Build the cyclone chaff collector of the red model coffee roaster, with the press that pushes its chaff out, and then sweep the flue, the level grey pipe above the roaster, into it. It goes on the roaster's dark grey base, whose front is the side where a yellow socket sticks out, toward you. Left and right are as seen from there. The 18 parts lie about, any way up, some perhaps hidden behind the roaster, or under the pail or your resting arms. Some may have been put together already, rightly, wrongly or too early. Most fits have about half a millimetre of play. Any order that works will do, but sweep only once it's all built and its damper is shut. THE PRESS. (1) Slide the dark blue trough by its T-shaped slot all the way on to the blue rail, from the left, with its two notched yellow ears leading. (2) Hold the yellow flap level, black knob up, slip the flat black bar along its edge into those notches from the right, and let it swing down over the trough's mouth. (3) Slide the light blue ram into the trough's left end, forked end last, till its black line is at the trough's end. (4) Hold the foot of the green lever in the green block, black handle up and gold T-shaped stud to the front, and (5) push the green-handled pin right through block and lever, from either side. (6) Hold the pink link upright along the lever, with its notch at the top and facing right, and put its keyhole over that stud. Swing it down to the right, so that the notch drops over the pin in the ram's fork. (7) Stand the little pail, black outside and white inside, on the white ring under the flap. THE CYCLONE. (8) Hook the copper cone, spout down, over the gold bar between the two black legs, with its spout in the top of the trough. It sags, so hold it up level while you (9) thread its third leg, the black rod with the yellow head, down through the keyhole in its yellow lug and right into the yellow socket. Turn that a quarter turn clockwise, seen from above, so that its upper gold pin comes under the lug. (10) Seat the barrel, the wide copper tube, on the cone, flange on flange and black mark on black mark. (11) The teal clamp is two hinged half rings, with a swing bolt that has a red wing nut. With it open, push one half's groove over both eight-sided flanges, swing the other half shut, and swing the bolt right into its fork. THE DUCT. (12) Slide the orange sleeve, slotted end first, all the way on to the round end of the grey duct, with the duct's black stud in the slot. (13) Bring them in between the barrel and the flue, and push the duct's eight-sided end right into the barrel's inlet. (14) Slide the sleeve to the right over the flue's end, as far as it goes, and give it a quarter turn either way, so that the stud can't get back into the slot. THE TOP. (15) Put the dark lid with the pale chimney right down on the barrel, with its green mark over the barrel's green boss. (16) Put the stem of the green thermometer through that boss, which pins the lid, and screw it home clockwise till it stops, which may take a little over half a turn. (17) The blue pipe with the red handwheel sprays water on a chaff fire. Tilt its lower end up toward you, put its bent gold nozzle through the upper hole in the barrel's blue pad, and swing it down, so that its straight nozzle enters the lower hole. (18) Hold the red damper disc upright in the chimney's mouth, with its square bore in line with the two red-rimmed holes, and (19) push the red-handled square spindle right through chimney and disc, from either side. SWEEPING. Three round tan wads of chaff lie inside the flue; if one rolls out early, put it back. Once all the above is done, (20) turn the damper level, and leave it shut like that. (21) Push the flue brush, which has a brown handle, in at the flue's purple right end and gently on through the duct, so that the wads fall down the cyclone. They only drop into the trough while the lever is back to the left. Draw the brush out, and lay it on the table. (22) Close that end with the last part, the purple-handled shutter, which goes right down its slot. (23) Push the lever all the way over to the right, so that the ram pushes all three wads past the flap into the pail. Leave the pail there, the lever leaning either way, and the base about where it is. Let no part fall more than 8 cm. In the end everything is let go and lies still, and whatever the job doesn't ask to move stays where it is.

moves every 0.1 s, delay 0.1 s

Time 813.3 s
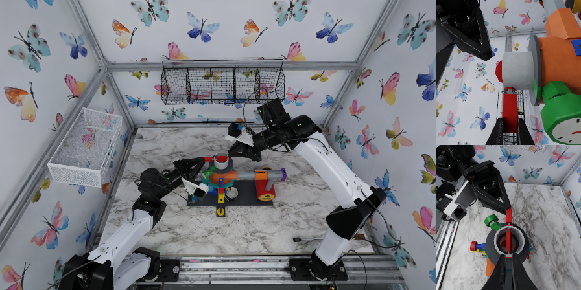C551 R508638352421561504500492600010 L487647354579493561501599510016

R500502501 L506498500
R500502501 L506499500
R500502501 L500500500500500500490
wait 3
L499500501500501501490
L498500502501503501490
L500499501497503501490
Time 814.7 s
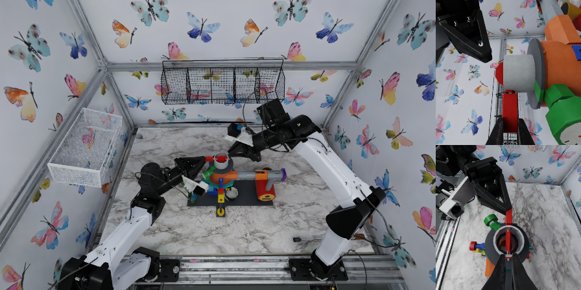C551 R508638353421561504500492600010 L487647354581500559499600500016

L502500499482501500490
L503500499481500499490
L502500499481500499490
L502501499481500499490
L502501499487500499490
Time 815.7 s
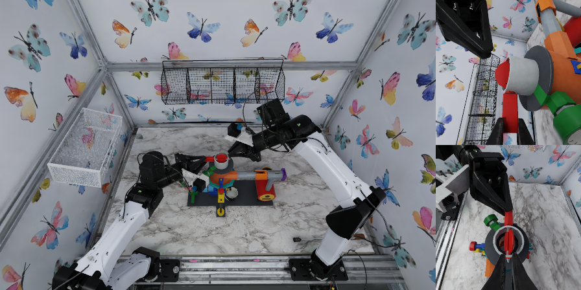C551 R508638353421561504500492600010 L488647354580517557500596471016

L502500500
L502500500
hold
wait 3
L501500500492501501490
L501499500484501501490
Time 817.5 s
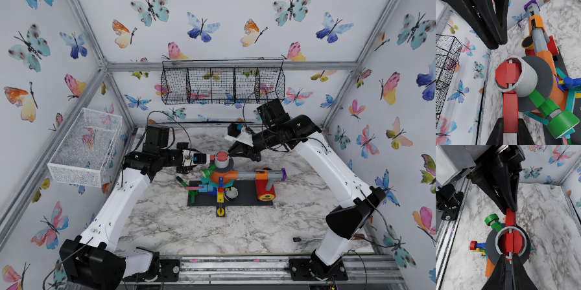C551 R508638353421561504500492600010 L488646355579551534499558418016

L498502497472499499490
L498502497472499499490
L498502496472499498490
L498502496472499498490
L499502496472499498490
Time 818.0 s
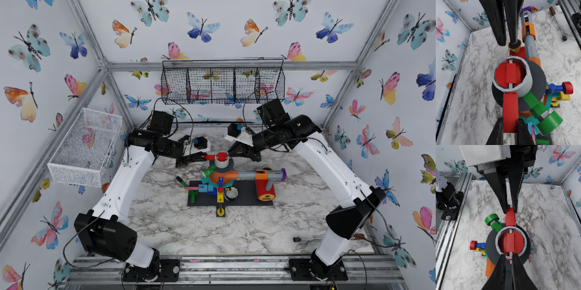C551 R508638353421561504500492600010 L488646355579560515499526403016

L499502496472500498490
L499502496480500498490
L499502496488500498490
L499501496495500499490
hold
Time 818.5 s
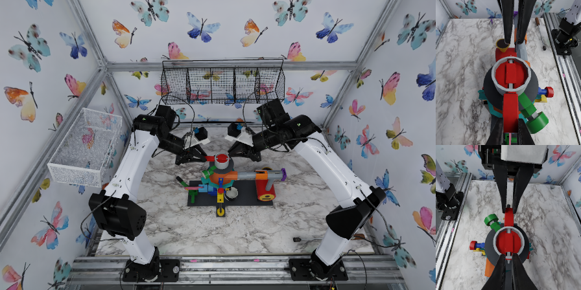C551 R508638353421561504500492600010 L488647354579562500500499400016

hold
L498500500
hold
hold
L500500500499500499514
L500500500500500500514
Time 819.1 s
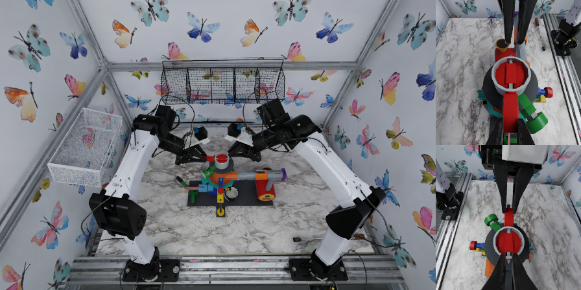C551 R508638353421561504500492600010 L488647354579562499500498400017

L500500500500500500511
hold
hold
hold
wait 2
R512505492505500497490 L493496500
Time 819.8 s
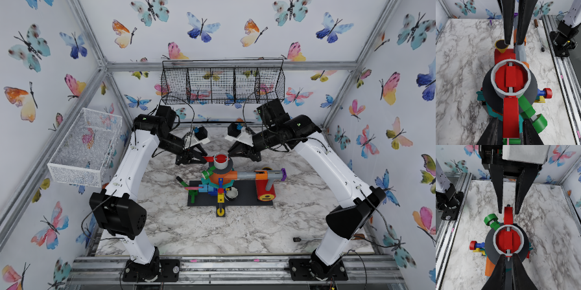C551 R508638353421561504500492600010 L489647354579561498500497400028

R524510485511501494490 L486493499502499502500
R530511481514501493500 L483491498
R533505478517500495500 L484493499503499502500
R532502479519499496500 L487495499504499501500
R532509478517499494500 L488495500506499501500
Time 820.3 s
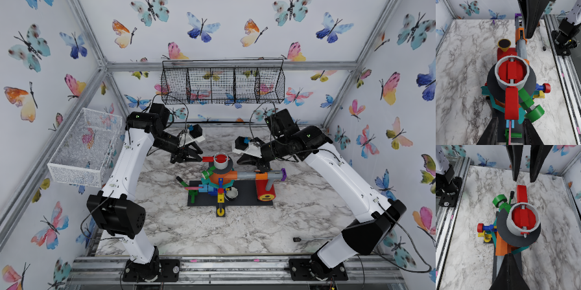C551 R517644345426567510499485599000 L484644354579561501502500400028

R523508485514499495500 L490495500505499501500
R522510486515499494500 L489496505507498501500
R524515485517498494500 L487497510508496501500
R528519481519498492500 L484497515510495500500
R524516484521498493500 L482506522509494500500
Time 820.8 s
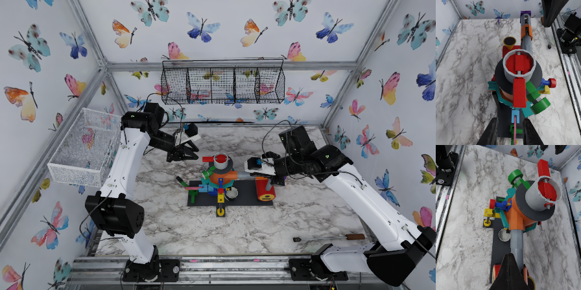C551 R528650337432571519496470595000 L481643357579561506505504400028

R518513491522499494500 L482515528508493500500
R514516495521499495500 L483521532507493500500
R508513499517499496500 L487517527506494500500
R504513503518500497500 L486522527504494500500
R499513506519500497500 L484530527502493500500
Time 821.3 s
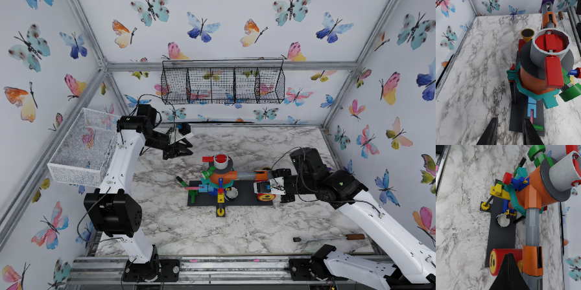C551 R536657331438571534492451587000 L474649367578560517513511402028

R498518505521500497500 L481538529500492499500
R498511506518500498500 L484531524500493500500
R493514510519500499500 L485531522499493499500
R488518514521500499500 L486533519499493499500
R484528513522500498500 L483540519496491499500
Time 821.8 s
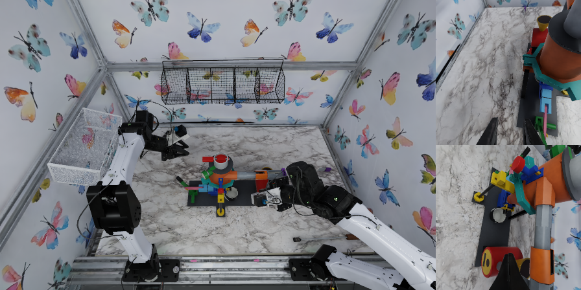C551 R536666331441568544487439578000 L469660373577559522520509403028

R487518513518501500500 L486533516497493499500
R485511516518501501500 L486533515497492499500
R482510518517501502500 L484535512497492498500
R479522515515499500500 L482542511495490498500
R483519512512500500500 L484535510496492498500
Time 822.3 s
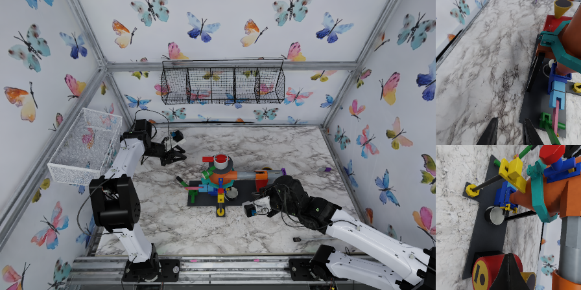C551 R531678334444564553481428567000 L463674377576560525529503404028

R483518513512500500500 L486534507497492498500
R481518514513500501500 L486534504497492498500
R481524513512499499500 L485536501496492498500
R483530511509499497500 L484536499497491498500
R484528510509499497500 L485536497497491498500
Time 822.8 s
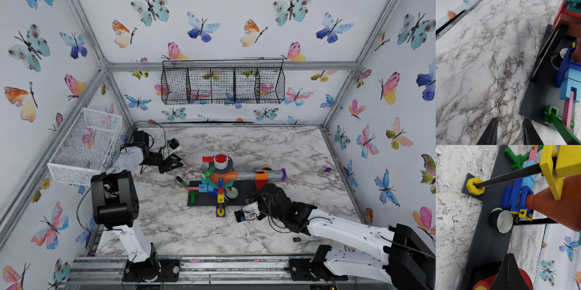C551 R525693337448565556475426562000 L458688377575560528538495408028

R487518508508499499500 L489528497498493498500
R490519506507499498500 L490520497501494499500
R490521506507498497500 L490516495504494499500
R490525505506498496500 L491517485504494498500
R493526503505498495500 L491512480506494498500
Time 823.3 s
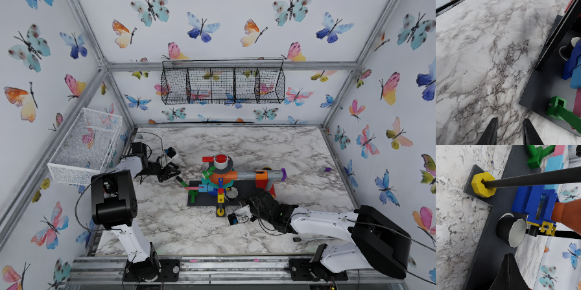C551 R521705340452567557467426559000 L454699373574560531546490412028

R494517502505499497500 L494502477509495498500
R495509502505499499500 L495497479510496499500
R496504501504499500500 L497495486509497499500
R497503501504499500500 L499494488509498499500
R497504501504499500500 L501493488509498498500
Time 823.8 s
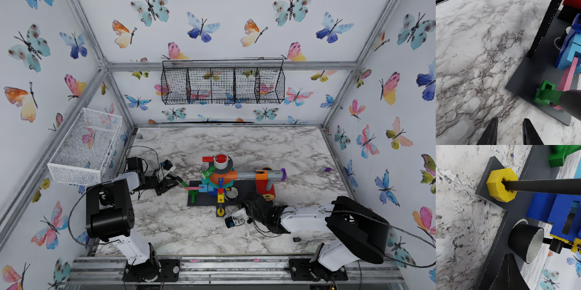C551 R520712341455569557462427558000 L452704363573557537550492414028

R497504501504499500500 L501493487508498498500
R497503500504499500500 L501492491508499498500
R497501500503500500500 L501492494507499499500
R497501499 L501492493506499499500
R498501499 L502492492505499499500
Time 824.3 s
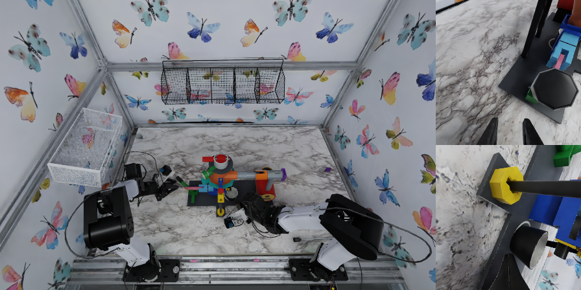C551 R519714341456569558461427557000 L453703358574553541551496414028

R498500499 L502492492504499499500
R497500500 L502493491504499499500
R497499499 L501495493503499499500
R498499499 L500496496503499499500
R498498499 L500496499
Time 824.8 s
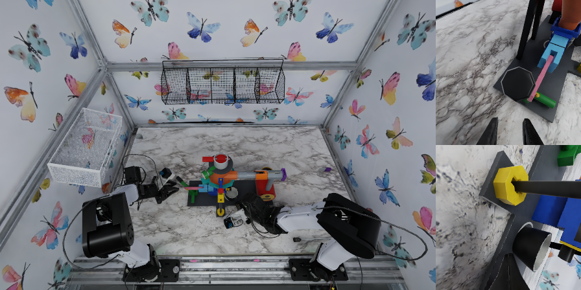C551 R519715341456569558460428557000 L454702356574552543551498414028

R498498499 L500497499
R498498499 L500497498
L500497498
R501501498 L499497499
R502502498 L499497500
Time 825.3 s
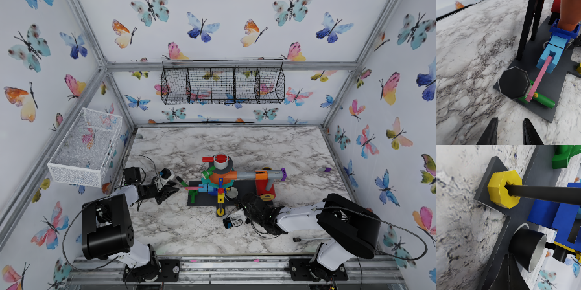C551 R518714342455567559462426555000 L454701355574551544552498414028

R502502499
hold
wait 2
R500501502
R499500505
R499500505
